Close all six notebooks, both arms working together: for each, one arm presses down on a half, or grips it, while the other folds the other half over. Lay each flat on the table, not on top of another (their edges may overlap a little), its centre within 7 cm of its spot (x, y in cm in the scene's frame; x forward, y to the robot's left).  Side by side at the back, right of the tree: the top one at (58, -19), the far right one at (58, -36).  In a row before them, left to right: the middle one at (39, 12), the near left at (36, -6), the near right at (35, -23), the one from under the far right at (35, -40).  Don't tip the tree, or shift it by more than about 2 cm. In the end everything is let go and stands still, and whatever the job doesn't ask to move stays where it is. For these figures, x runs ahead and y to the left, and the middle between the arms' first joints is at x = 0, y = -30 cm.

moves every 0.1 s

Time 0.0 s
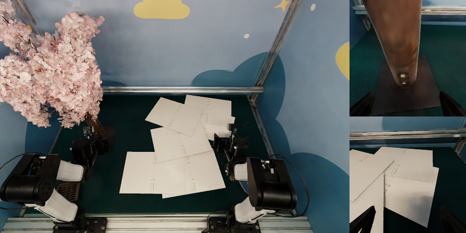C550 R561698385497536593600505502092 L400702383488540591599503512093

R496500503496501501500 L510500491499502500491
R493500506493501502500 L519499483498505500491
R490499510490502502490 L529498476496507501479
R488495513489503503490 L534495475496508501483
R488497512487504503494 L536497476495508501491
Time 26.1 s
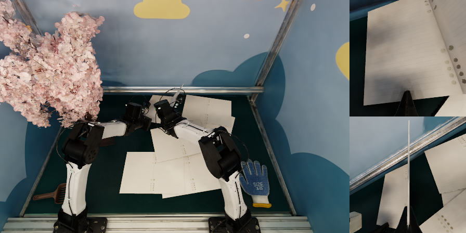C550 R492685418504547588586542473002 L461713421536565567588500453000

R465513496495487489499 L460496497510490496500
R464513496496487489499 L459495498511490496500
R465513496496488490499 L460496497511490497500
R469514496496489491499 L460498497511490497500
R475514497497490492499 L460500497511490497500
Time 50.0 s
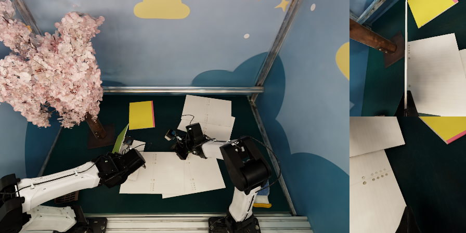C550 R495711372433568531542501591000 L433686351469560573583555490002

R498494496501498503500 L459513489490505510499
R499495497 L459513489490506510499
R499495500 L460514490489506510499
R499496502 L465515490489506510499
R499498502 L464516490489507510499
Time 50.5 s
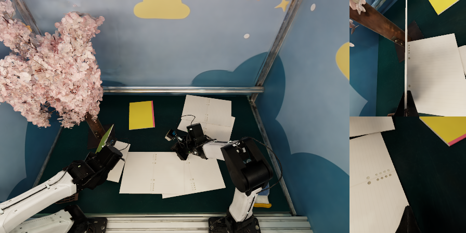C550 R495710371431566530541502591000 L416684350465560572579560488002

R499499501 L465516491489508509499
L470517492489507508499
L471516494489508508499
L471518496489509508499
L478519496490508506499
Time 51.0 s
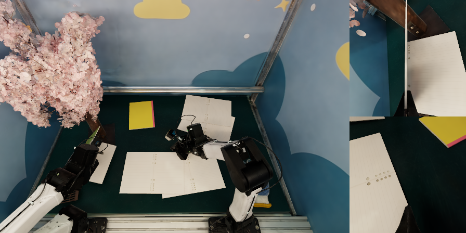C550 R495710371431565530541501591000 L399684348460560569575565487002

L479518497491508505499
L479516501491509504499
L471518503492506504499
L470519504493506505499
L476519510495507504499
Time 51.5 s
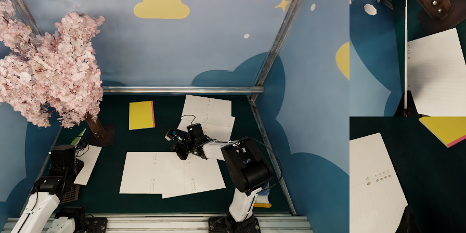C550 R495710371431565530541501591000 L383685346453560565571570487002

L477518515497506504499
L480519522499503504499
L481521527501500504499
L488522532504497504499
L490521535507494505499
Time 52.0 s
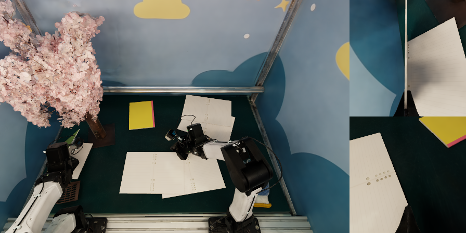C550 R495710371431565530541501591000 L373692352446558561566574487002

L494519536510491506499
L497516534512490505499
L499512524511491503499
L500511518510492502499
L501510515509492502499
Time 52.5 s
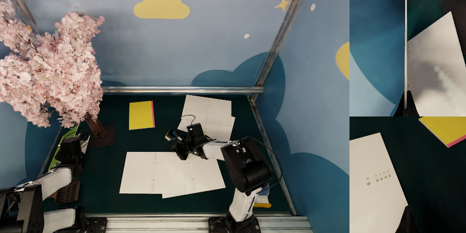C550 R495710371431565530541501591000 L371697363436549559560580498002

L503512514508493501499
L503512512506494500499
L502508510506495500499
L502507510506496500499
L503507511505497500499
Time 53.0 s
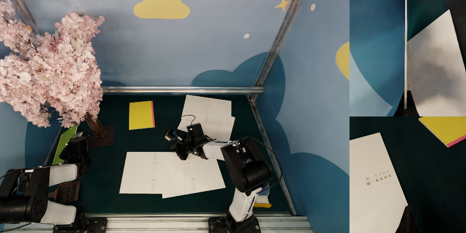C550 R495710371431566530541501591000 L371700366431544557557582505002

L504507512505497500499
L505508512505497499499
L505507510504498499499
L504506507503499498499
L504506504
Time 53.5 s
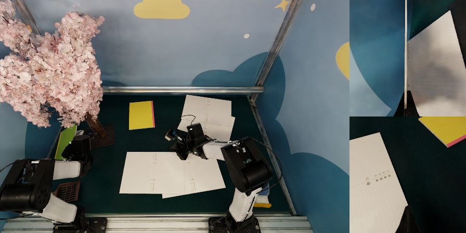C550 R495710371431566530541501591000 L371701369428541557555583510002

L504507503
L504508503
L504508502
L504507502
L503505501
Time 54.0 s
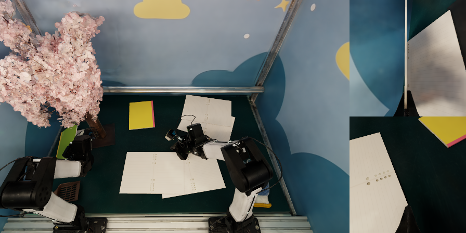C550 R495710371431566530541501591000 L372702369429541557556582511002

L502503501
L502502501
L501502501
hold
hold
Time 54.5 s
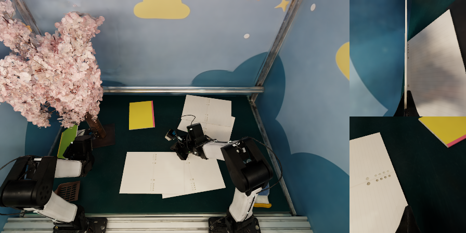C550 R495710371431566530541501591000 L372702369429542557557582511002

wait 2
L498501501500498500499
L494501502500497500499
L495505502499497502499
L497508500499497504499
L501509498500498500515
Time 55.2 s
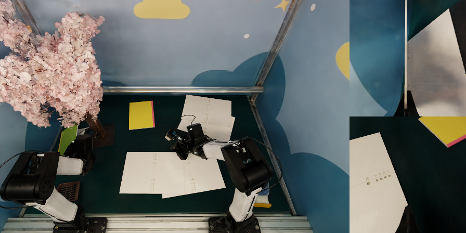C550 R495710371431566530541501591000 L372703371428540556555582512003

L502508496501499496515
L505509496502501492529
L507511496503503490518
L508513496503503490525
L508514495502504491516
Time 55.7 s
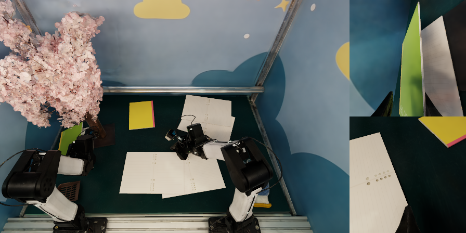C550 R495710371431566530541501591000 L374705372431543559561577516044

L507515494502503492514
L506516494502503492506
L510514495501502494500
L514512496499501496500
L517506496498500497500
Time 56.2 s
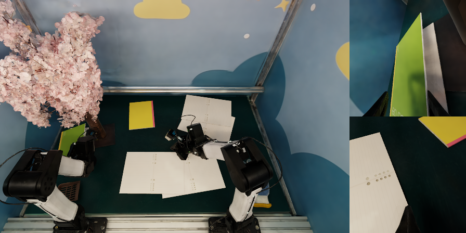C550 R495710371431566530541501591000 L378707373437544563567572517053

L518500496497500498500
L512486489496498499500
L507471482497497500500
L502476481497496501500
L498492483495496501500
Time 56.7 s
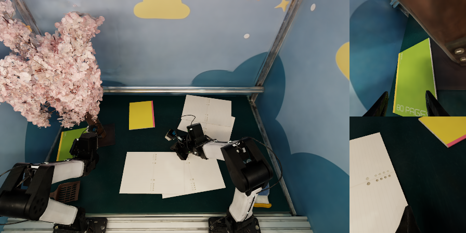C550 R495710371431566530541501591000 L384697374439543566569570519053

L496510484492497502500
L495514485491497502500
L496511488493498502500
L496510489494498502500
L497508491495498501500
